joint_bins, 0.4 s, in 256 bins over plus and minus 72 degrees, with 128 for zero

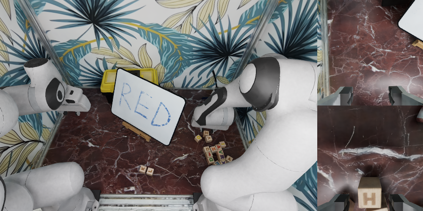R joints -18 18 12 -150 -7 156 52, 381 -328 46, -20 3 -98, -10 -99 -1, 46. L joints 17 -33 -10 -163 -6 131 59, 329 354 263, 0 0 -100, 0 -100 0, 44. Camera -102 -45 882, 62 0 -79, 2 -100 2

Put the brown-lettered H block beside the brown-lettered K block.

128 128 127 127 128 129 127 154 128 128 128 128 128 128 128 142
